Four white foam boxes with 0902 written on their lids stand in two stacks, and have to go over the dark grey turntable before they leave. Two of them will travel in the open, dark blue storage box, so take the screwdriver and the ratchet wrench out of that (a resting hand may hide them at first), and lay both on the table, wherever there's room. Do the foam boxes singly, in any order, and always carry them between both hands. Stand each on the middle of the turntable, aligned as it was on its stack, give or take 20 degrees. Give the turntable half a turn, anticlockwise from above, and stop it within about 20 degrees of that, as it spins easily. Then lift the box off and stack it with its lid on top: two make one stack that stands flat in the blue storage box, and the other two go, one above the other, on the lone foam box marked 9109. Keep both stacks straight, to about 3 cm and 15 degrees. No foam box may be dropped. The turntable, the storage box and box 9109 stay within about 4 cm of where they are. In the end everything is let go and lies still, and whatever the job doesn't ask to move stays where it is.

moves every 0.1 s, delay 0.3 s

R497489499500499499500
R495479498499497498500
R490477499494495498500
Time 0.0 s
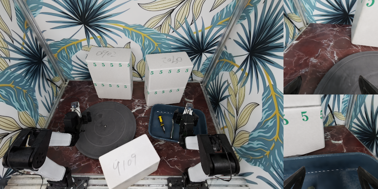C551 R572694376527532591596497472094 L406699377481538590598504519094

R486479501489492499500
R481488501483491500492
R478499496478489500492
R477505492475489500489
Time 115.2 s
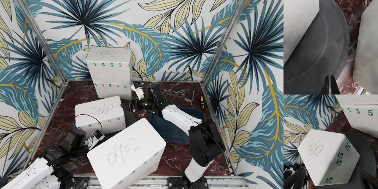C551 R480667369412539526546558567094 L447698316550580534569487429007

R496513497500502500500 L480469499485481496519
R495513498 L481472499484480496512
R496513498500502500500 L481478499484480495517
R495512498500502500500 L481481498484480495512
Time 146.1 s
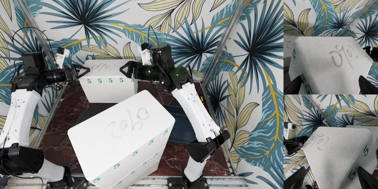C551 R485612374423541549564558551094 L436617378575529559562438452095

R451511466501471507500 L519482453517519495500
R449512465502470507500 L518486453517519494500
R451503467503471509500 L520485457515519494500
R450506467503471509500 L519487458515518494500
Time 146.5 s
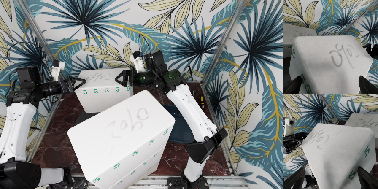C551 R480621368421549538562557554094 L431625369572532562565438457095

R449510468503470510500 L518489459516518494500
R451507469503472510500 L520488461515519494500
R451511468503471510500 L519490463515519494500
R453512467503471511500 L518492465516519495500
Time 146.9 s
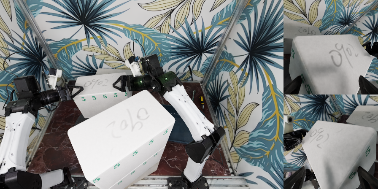C551 R477626365420552530558556559094 L427632363569532565567438459095

R455507467503472511500 L520489467516519494500
R456509466503473512500 L519493468516519494500
R456509465504473512500 L518496471517519494500
R459504466504475513500 L521491473517519494500
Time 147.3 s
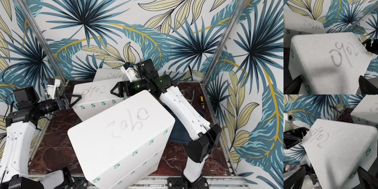C551 R473635362419555522555555563094 L424641357567533566568437462095

R460507466504475513500 L521494476516520494500
R459509468505476514500 L520496479517520494500
R460504468505477515500 L521492481517520493500
R462507469504477514500 L523497482515520492500
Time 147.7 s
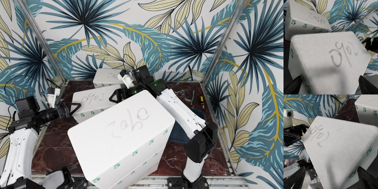C551 R471644360420558516552555565094 L421650354566534567569437464095

R463507472504478515500 L524499483516520491500
R463500473505478516500 L524492485516520491500
R464501473504479516500 L525493485515520490500
R464500474504479516500 L526490487515520491500
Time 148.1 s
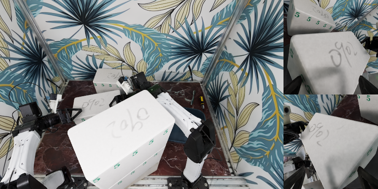C551 R469655359421560512552554566094 L420660352566535567569437464095

R464499474503479516500 L526490487515520490500
R465498473503479516500 L527489487513520490500
R469502474499481512500 L524487488511518490500
R472510475496483509500 L521490489506514490500
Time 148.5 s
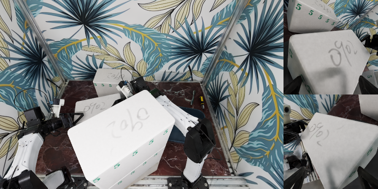C551 R469662359422561511551554567094 L420668351566535566569438464095

R482516478493488504500 L514493491503510493500
R489522480491491501500 L509497493501506494500
R494525482490493498500 L505500495499503496500
R492522483491493499500 L504500496499502496500
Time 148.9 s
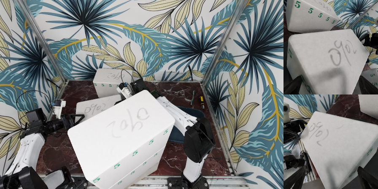C551 R469665359422562511551553567094 L420670351567534565569439461095

R497516486492495499500 L499498497499500497500
R501511489493496500500 L495496497499499498500
R505510489493497499500 L494495498500499498500
R508510489492498498500 L492493498501498499500
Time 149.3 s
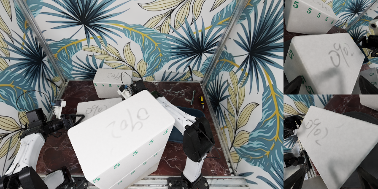C551 R471669358424565507553555565094 L420670351568534565568439460095

R510509490493499497500 L493491499
R509508491494499498500 L495491499502500500500
R511503493495499499500 L494488499503500500500
R512499493496499500500 L493487498504499499500
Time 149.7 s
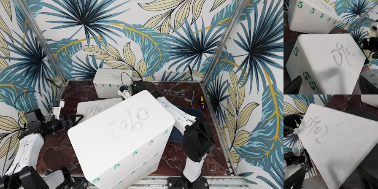C551 R471670356425566505553556564094 L418670351566534566569438463095

R509500492496498500500 L494488497503500499500
R505502491496498500500 L498490497503501498500
R502505491496497500500 L502490497503503498500
R501507492496497500500 L503491497503503498500
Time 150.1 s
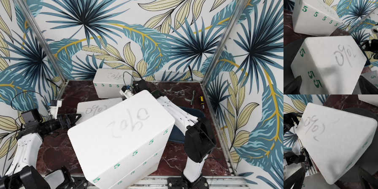C551 R474669357426567506555556562094 L416669351564535569571439465095

R501506492496497500500 L502492497503502499500
R500506492496497500500 L502492498503502499500
R500506493496498500500 L502493498503502499500
R500506495497499500500 L502494499
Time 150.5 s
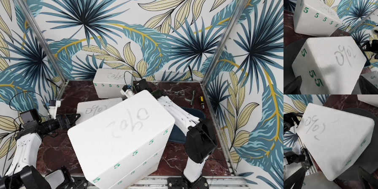C551 R475668356426567506555556562094 L415668351564534569571439465095

R501505497 L501496499
R500504499
hold
hold
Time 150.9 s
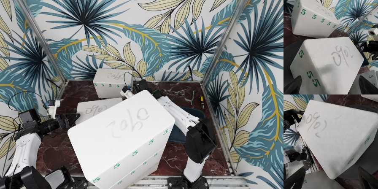C551 R475669355425566502553558562094 L416667351566532569569439462095

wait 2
R502501501 L494492500501499500500
R503500501 L488482499502498499500
R505500501 L484482513503501503500
R505498500 L485490526503506507500
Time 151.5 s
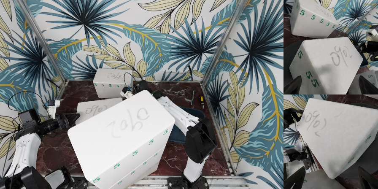C551 R475669354425566502553558561094 L416666350566531569569439462095

R504498499 L489501531500508508500
R504496499 L491507534500509508481
R504494499 L494507534500509509481
R504494499 L492506537501509510490
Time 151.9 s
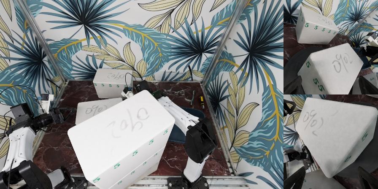C551 R476671355426567502554559560094 L409659356564530570572444458095

R505494499 L493512539500509511478
R505494498 L495516540500510511478
R505495498 L498519539499511510489
R505495498 L501526538499511510478
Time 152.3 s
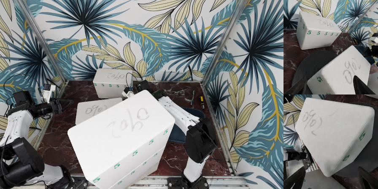C551 R477671355426567502554559560094 L406658368569533565571451450071

R505495498 L504532536499512511478
R505495498 L507536533499512511489
R505495498 L511542529498513511480
R504495497 L514546524498513511480
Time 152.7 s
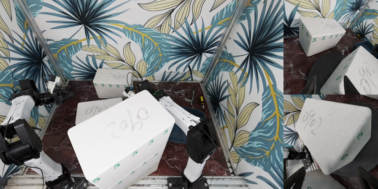C551 R478670355426567502554559560094 L404660382572538558569460440039

R504495497501500500500 L517549520497514511489
R504495497 L521551516497514511486
R505495498 L523552512497514511486
R505495499 L524552508496514510500
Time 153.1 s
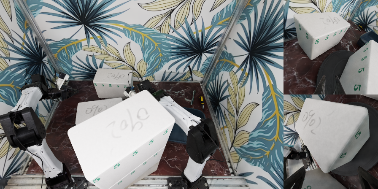C551 R479670355426567502554559560094 L407668392575544549564469430015

R505496499 L527551504495514510500
R505496498 L529551501495514510500
R504495498 L530550498494513510500
R504495498 L532549496494513511500
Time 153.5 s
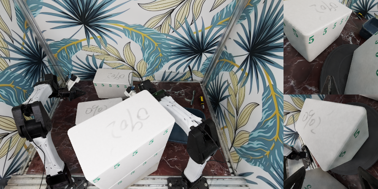C551 R480670355426567503554558560094 L414680398577550539555475421000

R504495498 L532550495494513511500
R504495498 L531549494494513510500
R504494498 L529546494495512509500
R503494498 L525542495495510508500
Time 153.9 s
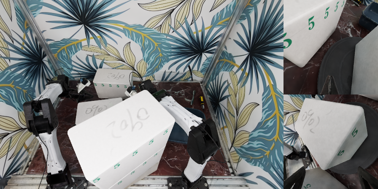C551 R481670356426567503555558560094 L424690399578557527546479414000

R503495498 L521537495496508507500
R502495498501500500500 L517532496496506506500
R502495498 L514530496496505505500
R502495498 L509526497496503504500
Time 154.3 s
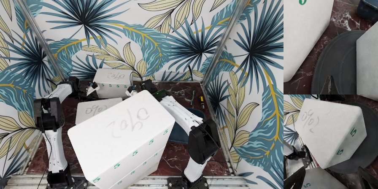C551 R482670356426567503555558560094 L433699398576562518536482409000

R501495498 L507526497495502504500
R501496499 L505526496495501503500
R501498499 L505527495495501503500
L505529494494501502500
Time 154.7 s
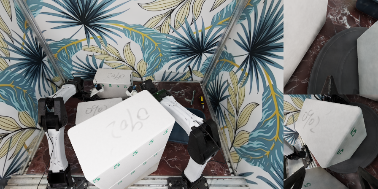C551 R482669356426567503554558560094 L437703398575564514533482407000

L505531493493501502500
L506532491492501502500
L505529491493501502500
L505525491493501502500
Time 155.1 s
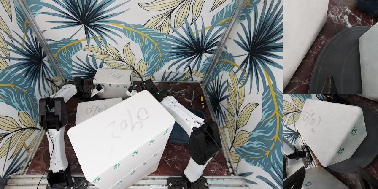C551 R482669355426567503554558560094 L437704399575565514532483407000

L505523491494501502500
L505523491493501502500
L505523491493501502500
L505523490493501502500
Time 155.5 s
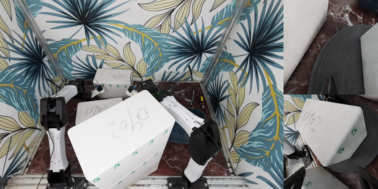C551 R482669355426567503554558560094 L437706399575565514532483407000

L504520491494501502500
L502513493496501501500
L500505497
hold
hold
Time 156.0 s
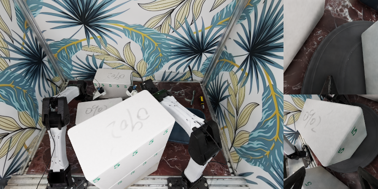C551 R482669355426567503554558561094 L438711397574566510531479407000

hold
L498510498498500501500
L496521496497500503500
L485521496499498506500
L473516497502497509500
L460516492503495512500
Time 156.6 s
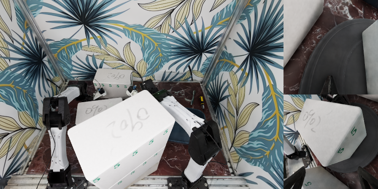C551 R482669355426567503555558561094 L438712397574567509531478408000

L446516487502493515500
L452516488500493515500
L453516484499493515500
L455515480500494515500
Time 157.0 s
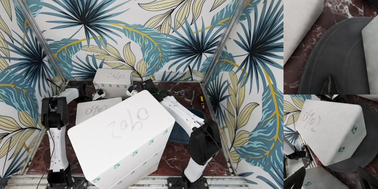C551 R482669355426567503555558561094 L435713396574566512532481407000

L454515478500494515500
L451515472499493515500
L453514467498493515500
L456514466498494515500
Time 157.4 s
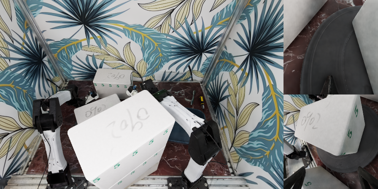C551 R482669355426567503555558561094 L425713391570569518539485409000

L459514463498494515500
L463513460498494514500
L466513459498494513500
L469512457497494513500
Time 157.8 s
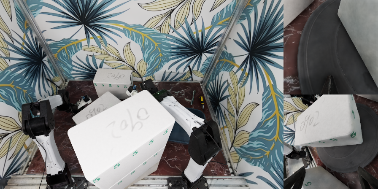C551 R482669355426567503555558561094 L414713382566572523545487412000

L474512455497494513500
L476512455497494513500
L481511453496494512500
L485511453495494511500
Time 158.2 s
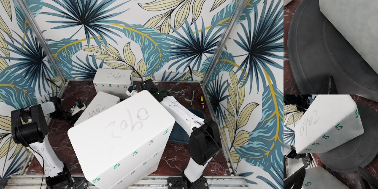C551 R482669355426567503555558561094 L408713369561574527551489415000

L488510454495494511500
L494510453494494510500
L500509453494494509500
L503509453493494508500
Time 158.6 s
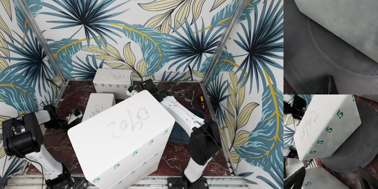C551 R482669355426567503555558561094 L406713356557576530556491418000

L508509454492494507500
L512509455491493505500
L514508454490492505500
L509508464491493505500
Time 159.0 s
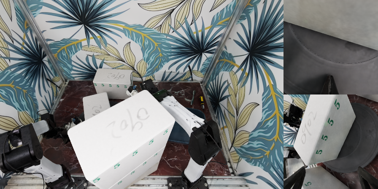C551 R482669355426567503555558561094 L409713342553578532559492420000

L513508466491493505500
L518508467492493505500
L519508469493493505500
L525508471493493503500
